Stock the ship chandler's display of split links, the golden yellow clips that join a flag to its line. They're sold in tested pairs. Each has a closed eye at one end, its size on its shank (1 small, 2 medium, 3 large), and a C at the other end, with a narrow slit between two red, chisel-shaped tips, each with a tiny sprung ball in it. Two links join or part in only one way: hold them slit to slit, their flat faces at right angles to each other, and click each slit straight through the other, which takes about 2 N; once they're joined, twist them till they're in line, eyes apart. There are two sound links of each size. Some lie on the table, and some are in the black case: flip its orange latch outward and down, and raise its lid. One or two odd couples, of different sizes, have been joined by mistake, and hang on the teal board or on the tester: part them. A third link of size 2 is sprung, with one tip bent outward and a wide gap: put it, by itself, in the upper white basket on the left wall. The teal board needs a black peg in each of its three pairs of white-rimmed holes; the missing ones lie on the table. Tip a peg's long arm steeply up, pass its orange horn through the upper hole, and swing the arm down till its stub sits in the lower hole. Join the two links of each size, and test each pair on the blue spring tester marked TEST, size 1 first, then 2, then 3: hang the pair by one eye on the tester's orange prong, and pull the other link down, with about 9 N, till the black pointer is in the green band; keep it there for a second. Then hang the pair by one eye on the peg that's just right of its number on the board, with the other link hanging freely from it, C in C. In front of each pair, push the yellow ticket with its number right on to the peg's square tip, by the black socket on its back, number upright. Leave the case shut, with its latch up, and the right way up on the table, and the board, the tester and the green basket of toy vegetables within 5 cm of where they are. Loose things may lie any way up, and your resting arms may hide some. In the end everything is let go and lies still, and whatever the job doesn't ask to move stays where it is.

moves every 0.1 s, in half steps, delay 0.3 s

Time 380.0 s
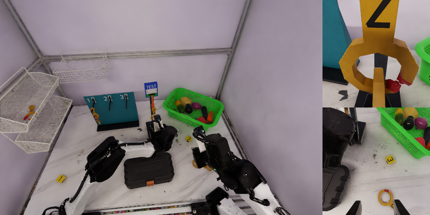C546 R536652334477565572592491537038 L487680391468518593594500533006

L496472496495502508494
L494488494493502508494
L494492494493502508494
L494492494496502506494
L496490494496502506494
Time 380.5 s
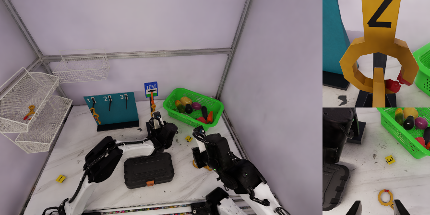C546 R536652334477565572592491537038 L488674391467517593594498533007

L496492496
L498496496
L500496498
L500496498
hold
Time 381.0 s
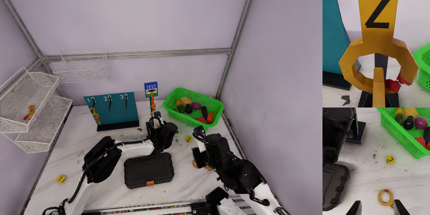C546 R536652334477565572592491537038 L487673391467518593594502533007

hold
hold
hold
hold
hold
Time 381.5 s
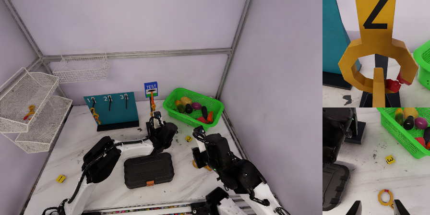C546 R536652334477565572592491537038 L487673391468519593595503532007

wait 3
L500498500502500498533
L500498500502500498533
L500496500502500498524
L500496502
hold
hold
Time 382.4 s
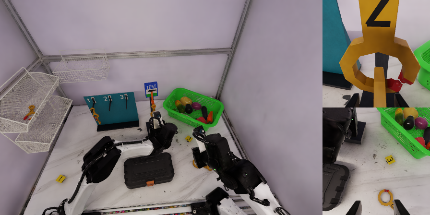C546 R536652334477565572592491537038 L487674391468519593595503532038

L509486479
L517476455500504500500
L513442451504506502500
L513414451508510503500
L504390464512512505500
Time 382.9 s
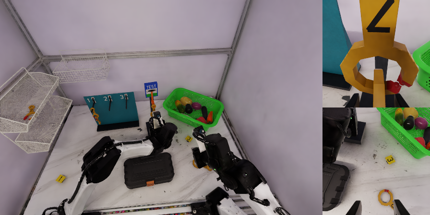C546 R536652334477565572592491537038 L487672390468518593595502532038

L500378474514512505500
L501416486510508505500
L509460493504506504500
L512502497500504506500
L514520499495504508500
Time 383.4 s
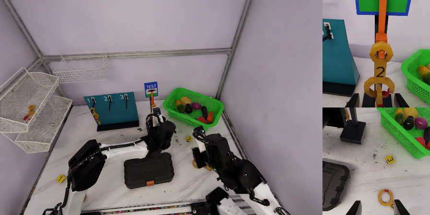C546 R536652334477565572592491537038 L488653382475512596597499525038

L514520499498504506500
L514520499498504506500
L512520499498504504500
L508520501
L506520502
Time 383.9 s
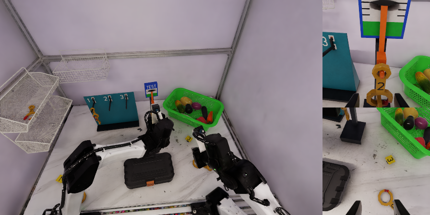C546 R536652334477565572592491537038 L488648382476510597597499524038

L504518502
L502516502
L500508500
hold
hold
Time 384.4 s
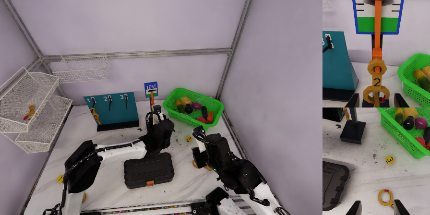C546 R536652334477565572592491537038 L489650382478511597598501522038

hold
L495496512500496500500
L491496521
L488494529500494500500
L490490531
L488482529
L488484527
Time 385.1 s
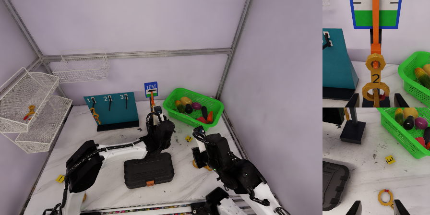C546 R536652334477565572592491537038 L490652382478511597598502522038

L490486525
L492488528
L490488529
L492486524
L493486518
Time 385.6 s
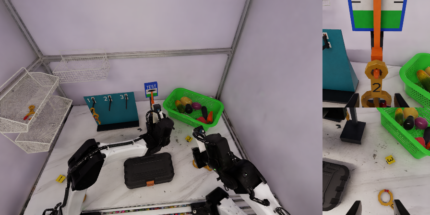C546 R536652334477565572592491537038 L489652386477511597597502523038

L495484512
L495484512
L495484512
L495484512
L495488510
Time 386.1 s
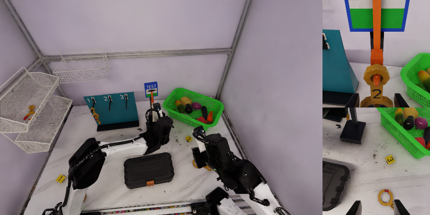C546 R536652334477565572592491537038 L488652387477512597597502523038

L496494506
hold
hold
hold
hold
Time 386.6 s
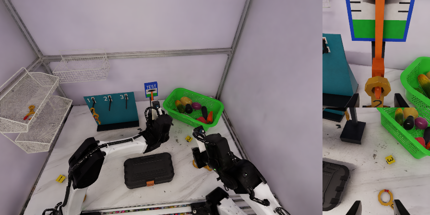C546 R536652334477565572592491537038 L488650389476511596597501524038

hold
hold
hold
L500500500500498498461
L500500500500498498461
L500500500500498498483
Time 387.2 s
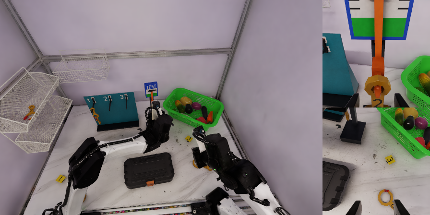C546 R536652334477565572592491537038 L487650389476511596597502524038

L498500498500498498488
L498500498500500498488
L498500498500500498488
L508496476
L515492453502502500490
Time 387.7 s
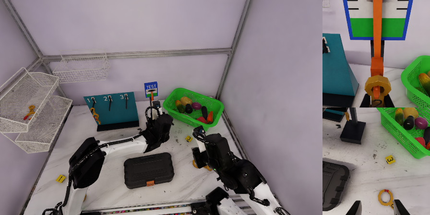C546 R536652334477565572592491537038 L488650389476511596597502524012

L515494429
L516494409
L486494415492504499490
L448490434484504497490
L430476465488498493490
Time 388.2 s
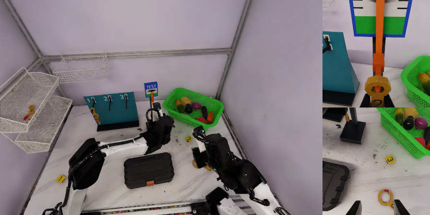C546 R536652334477565572592491537038 L489650385475511596597501525012

L411468488487498489490
L410480494483500491490
L402498494476504494490
L426500493480506497490
L428498491480508495490
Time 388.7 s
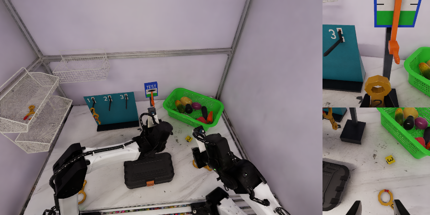C546 R536652334477565572592491537038 L482650376477519596597502523012

L426498491480508495490
L410498490476508494490
L428492491482506493490
L433492490482508493490
L433498490480510493490
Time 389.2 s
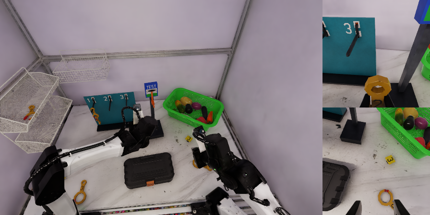C546 R536652334477565572592491537038 L466650376479532592598503521012

L417504489476510494490
L431498489482508495490
L437496488482510497490
L437500488480514497490
L425502487476514496490
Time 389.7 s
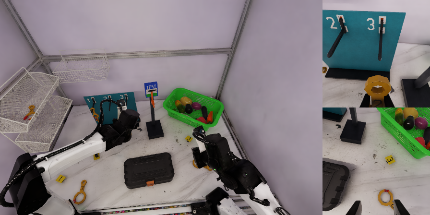C546 R536652334477565572592491537038 L450650377481544588598501521012

L437498488482510497490
L448500493484512497490
L458502501486514497490
L457498507488514497490
L470488506494510498490
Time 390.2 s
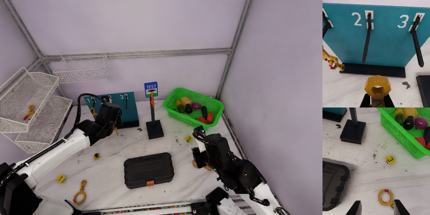C546 R536652334477565572592491537038 L435650377483556581598501520012

L493484512500512498490
L507482520506510496490
L506484526508508497490
L502488530508506499490
L504484528510506499490
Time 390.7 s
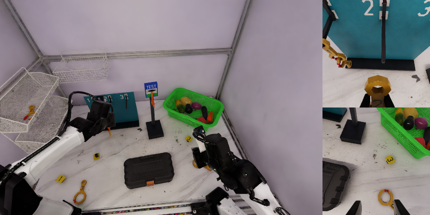C546 R536652334477565572592491537038 L428654378486564576599502516012

L504478528512504497490
L506476528514504497490
L506478530514504497490
L506482530514504497490
L504478524514504497490
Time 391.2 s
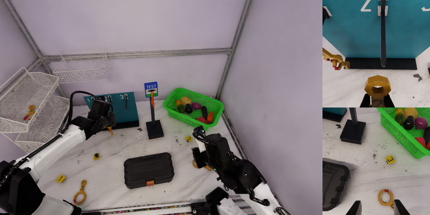C546 R536652334477565572592491537038 L427657380487566574599503515012

L505476520512502497490
L505474516512502497490
L505476514512502497490
L505474514512502497490
L505474514512502497490
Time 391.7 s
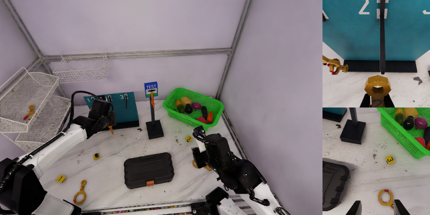C546 R536652334477565572592491537038 L427658382487565575599503514012

L503476512510502499490
L501480508508502499490
L502486506
L500488502
L500492500
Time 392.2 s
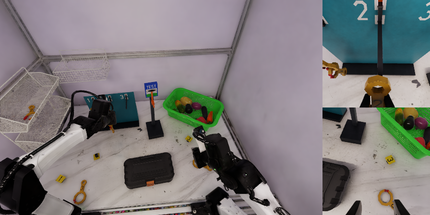C546 R536652334477565572592491537038 L427657383488563576599502514012

L500494498
L500494498
L500494498
L500494498
L500494498
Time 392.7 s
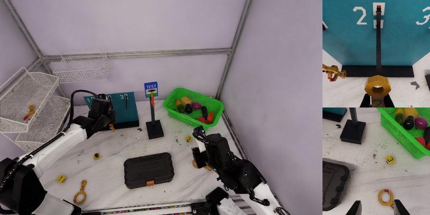C546 R536652334477565572592491537038 L428656384489562578599501513012

L500496498
L500496498
hold
hold
hold
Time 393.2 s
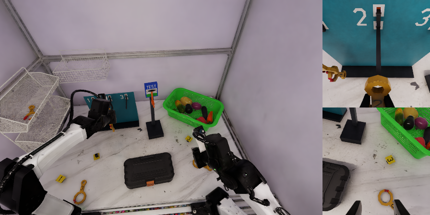C546 R536652334477565572592491537038 L428655384489562578599501513012

hold
hold
hold
hold
L498504498
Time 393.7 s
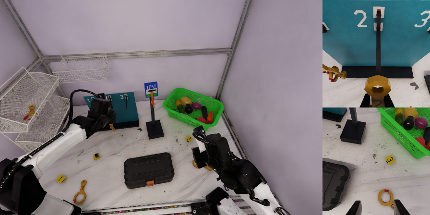C546 R536652334477565572592491537038 L428655384489561578599501513012

L498506496498500502490
L498520498494500502490
L500534500490500503490
L500548504486500505490
L502560506484500507490
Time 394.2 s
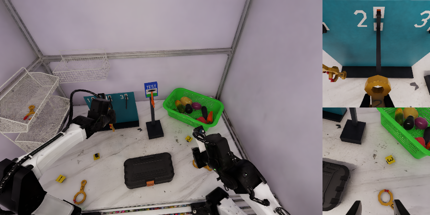C546 R536652334477565572592491537038 L428655384489561578599501513012

L502558506486500505490
L500548504488500505490
L498534506506500506490
L495530512520500507490
L493528516533498510490
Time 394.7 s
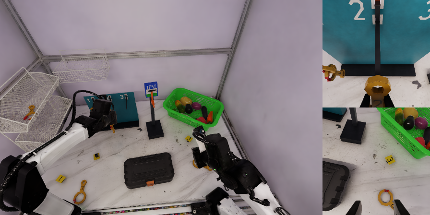C546 R536652334477565572592491537038 L428658385488564576599502513012

L493522516539498511490
L492516524539498513490
L494512528541500513490
L496510528531500510490
L498506530524500508490
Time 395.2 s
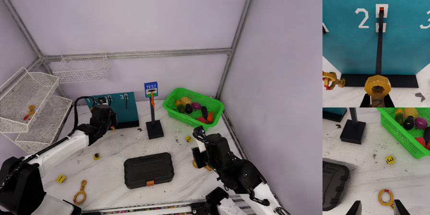C546 R536652334477565572592491537038 L426659387486549586599502515012

L500506530518498507490
L498510524514498505490
L495514522510498505490
L493518522508498505490
L491522515504498506490
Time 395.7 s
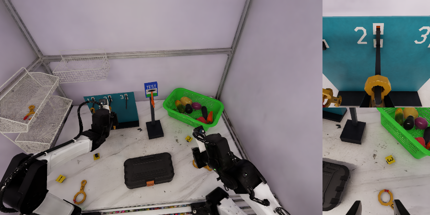C546 R536652334477565572592491537038 L427658392486533593599503514012

L493524512
L495524508
L496524506
L496526506
L496526506
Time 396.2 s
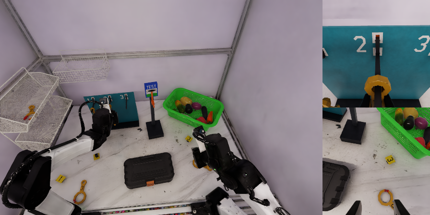C546 R536652334477565572592491537038 L426656394485529595599503514012

L494524504
L494518500
L496510498
L498506498
L500504498
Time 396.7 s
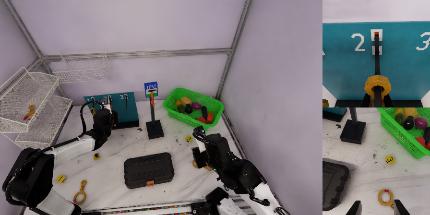C546 R536652334477565572592491537038 L426658395485529595599504515012

L500504498
L500504500
hold
hold
hold
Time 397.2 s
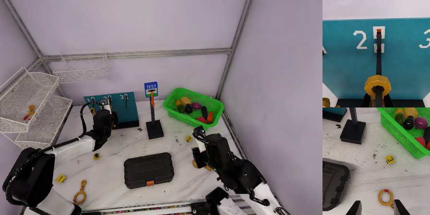C546 R536652334477565572592491537038 L426659395484529594599505515012

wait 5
R510518499495496486500 L500500500500500500526
R520536499488490473500 L502500500500500500526
R526550500482488467500 L506500470500500500521
R524558498476484464500 L512502441
R518560493474480466500 L518498415
R519560491474476468500 L518484405500502498500
R521564489472476470500 L510480404498500500500
R519558489474476474500 L499494416494498502500
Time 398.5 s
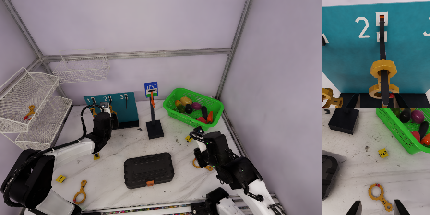C546 R540657336486572568590480540038 L425663391483531594599507515037

R517562487470472476500 L487520417480496507500
R519566487468470476500 L477540416467496512500
R515558487471472480500 L477542430467496512500
R515562485469470482500 L473550424463498514500
R519562483469468484500 L471558418457498513500
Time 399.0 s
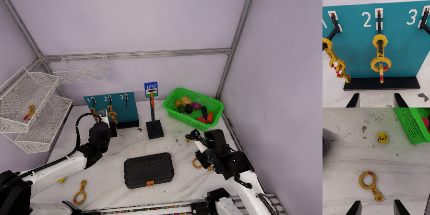C546 R545666336493582557581472551038 L427660375484531594599507514037

R517554483473472488500 L475554424461500511500
R517560483470468492500 L471554420457498511500
R517562485468464494500 L467558416453498509500
R513558487470468496500 L473554424457500507500
R513564487468466500500 L473550418456500505500
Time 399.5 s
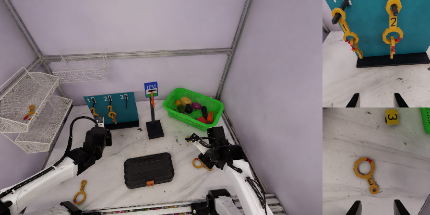C546 R551675336497591542571473565038 L422665363481547586598516513037

R515566487470462504500 L474550412454500503500
R513556485474468506500 L475540422460500501500
R511562485473464510500 L473538418458498499500
R513566485473462516500 L470540414456498497500
R509560483475468516500 L475534424460498497500
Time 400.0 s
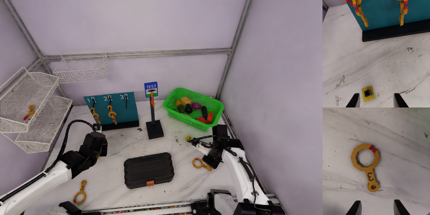C546 R557687336495597524561484578038 L417673351478565573597523509037

R497538480481474513500 L473534418458498493500
R483516481489480511500 L474536410454498493500
R481506479491486509500 L477530420460498493500
R482506475489492509500 L478532414458498491500
R484508475489494509500 L476538406455496489500
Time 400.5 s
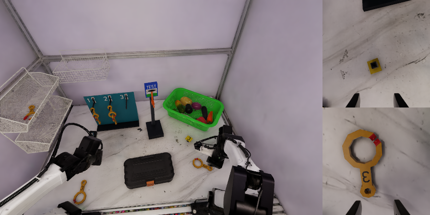C546 R562696338489599513549494587038 L412680339478579557597523505037

R484508475487496509500 L477532416461498489500
R486508475488498507500 L478538406457498489500
R490506475489498507500 L479546398451500487500
R493504482492500503500 L480546405455500489500
R495502488 L482544403455502485500
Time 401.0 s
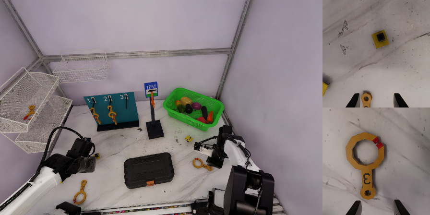C546 R561696337487598512545495589038 L407684328482589541598518505037

R498502496 L488540405457502483500
L488536407459502483500
L499528424465504486500
L503524430469506486500
L502522434473504486500
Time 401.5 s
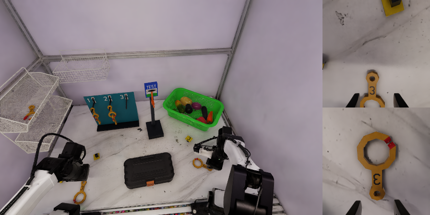C546 R560697335484598508545500589038 L402690317488597523599511507037

L500522434473502488500
L502520436473502488500
L506516442475504488500
L506516444475502488500
L508516444477502488500
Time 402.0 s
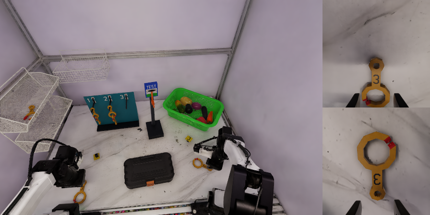C546 R560697335484598508545500589038 L400693310493599513600506507037

L508516444477502488500
L510514447477502490500
L511510453479502491500
L513506457482502493500
L513506459482502493500
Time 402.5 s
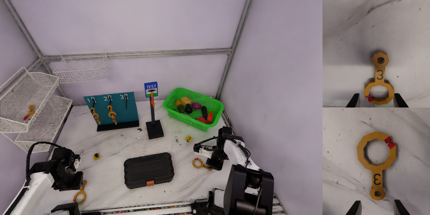C546 R560697335484598508546501589038 L398695307496600509600503508037

L513506461482502493500
L513506461482502493500
L513506461484500493500
L512506465484500495500
L510504473488500495500
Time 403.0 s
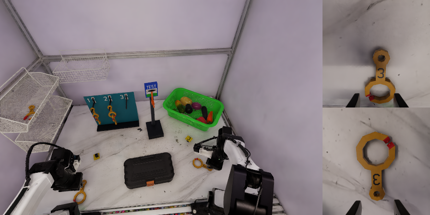C546 R560697335484598508546500589038 L398695306497600508600503507037

L505502482492500497500
L503500490
L502500496
hold
hold
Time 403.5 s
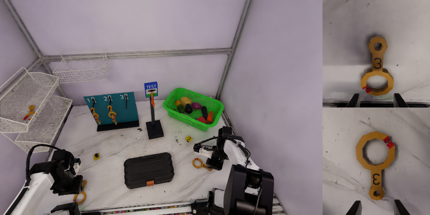C546 R560697335485598508546500589038 L399696302500600501600500506037

hold
R492516501500498500500 L499516518
R486528503500496502500 L500528528500502500500
R482532505 L500532534
R485530509 L500532536
R489524513 L498528538508502503500
